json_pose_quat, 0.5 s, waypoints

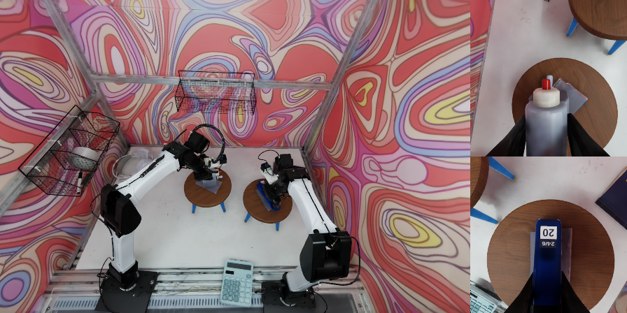R 344 -222 179, 30 21 -93, 51 -86 -3, 27. L 401 48 212, 31 -35 -89, -93 -31 -20, 50. Camera -117 -80 915, 67 2 -74, 7 -100 4
{"right": {"position": [0.344, -0.222, 0.179], "rotation": [0.061, -0.949, -0.255, -0.176], "gripper": 0.027}, "left": {"position": [0.401, 0.048, 0.212], "rotation": [0.049, 0.776, -0.584, 0.234], "gripper": 0.050}}

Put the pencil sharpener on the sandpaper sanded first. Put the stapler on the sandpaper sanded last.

{"right": {"position": [0.352, -0.223, 0.180], "rotation": [0.054, -0.944, -0.246, -0.211], "gripper": 0.000}, "left": {"position": [0.402, 0.049, 0.209], "rotation": [0.044, 0.770, -0.592, 0.235], "gripper": 0.010}}
